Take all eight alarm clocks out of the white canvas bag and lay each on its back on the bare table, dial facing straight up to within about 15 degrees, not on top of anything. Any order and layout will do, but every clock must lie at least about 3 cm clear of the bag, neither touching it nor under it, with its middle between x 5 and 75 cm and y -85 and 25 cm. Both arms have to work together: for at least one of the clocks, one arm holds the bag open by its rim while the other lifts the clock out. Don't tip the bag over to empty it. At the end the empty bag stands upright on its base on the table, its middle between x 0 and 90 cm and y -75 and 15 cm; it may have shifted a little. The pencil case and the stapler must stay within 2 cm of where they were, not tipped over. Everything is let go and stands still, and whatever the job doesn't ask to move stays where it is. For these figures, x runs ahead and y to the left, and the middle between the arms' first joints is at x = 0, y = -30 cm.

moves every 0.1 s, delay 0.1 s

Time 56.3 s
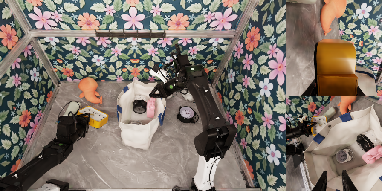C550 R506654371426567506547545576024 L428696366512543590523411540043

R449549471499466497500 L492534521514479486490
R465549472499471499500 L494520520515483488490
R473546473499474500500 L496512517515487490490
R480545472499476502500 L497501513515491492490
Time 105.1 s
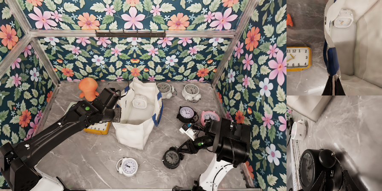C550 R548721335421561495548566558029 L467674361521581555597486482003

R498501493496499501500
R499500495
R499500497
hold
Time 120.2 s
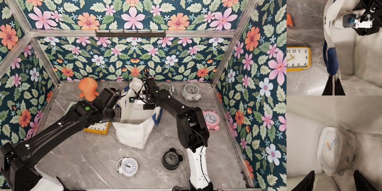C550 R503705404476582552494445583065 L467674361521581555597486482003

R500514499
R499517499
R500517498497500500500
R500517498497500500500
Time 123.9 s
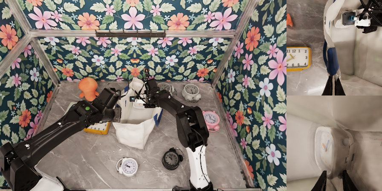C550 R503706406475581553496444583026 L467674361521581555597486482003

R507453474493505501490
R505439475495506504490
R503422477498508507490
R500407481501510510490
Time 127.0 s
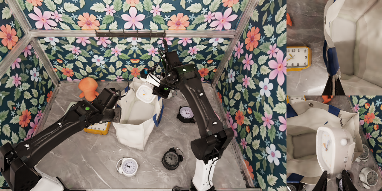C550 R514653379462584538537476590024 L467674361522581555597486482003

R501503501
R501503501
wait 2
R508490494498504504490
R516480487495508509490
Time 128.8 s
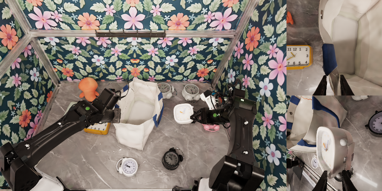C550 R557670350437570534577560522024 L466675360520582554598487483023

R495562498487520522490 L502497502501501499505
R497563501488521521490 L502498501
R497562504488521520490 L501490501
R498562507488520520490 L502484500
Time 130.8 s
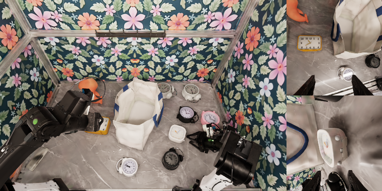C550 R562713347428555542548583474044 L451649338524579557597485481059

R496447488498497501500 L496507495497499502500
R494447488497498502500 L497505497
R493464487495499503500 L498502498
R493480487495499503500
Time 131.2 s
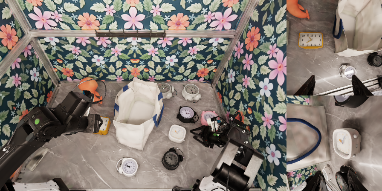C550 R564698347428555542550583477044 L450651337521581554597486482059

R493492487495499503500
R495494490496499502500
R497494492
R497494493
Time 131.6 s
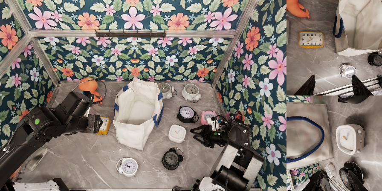C550 R562696345427555540549583474044 L450651336521581554598486483059

R498495494
R499495496
R500497498
hold
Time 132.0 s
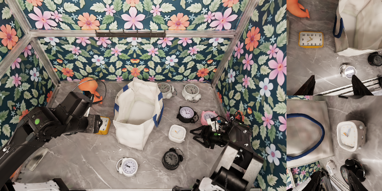C550 R562694344426555538548583473044 L450651336521581554598486483059

hold
hold
hold
hold
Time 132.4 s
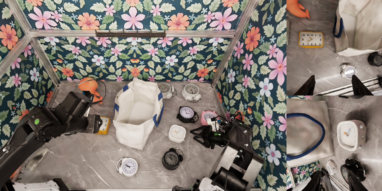C550 R562694344426555538549583473044 L450651336521581554597486483059

hold
hold
hold
hold
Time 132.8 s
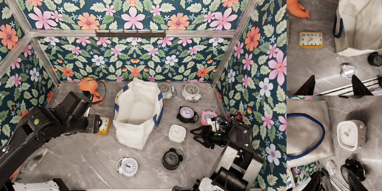C550 R562694344426555538549583473044 L450651336521581554597486483059

hold
hold
hold
hold
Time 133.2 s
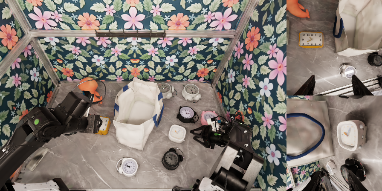C550 R562694344426555538549583473044 L450651336521581554597486483059

hold
hold
hold
hold
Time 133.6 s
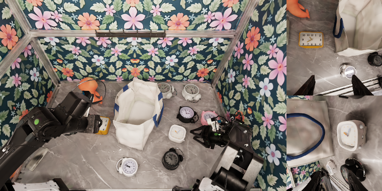C550 R562694344426555538549583473044 L450651336521581554597486483059

done
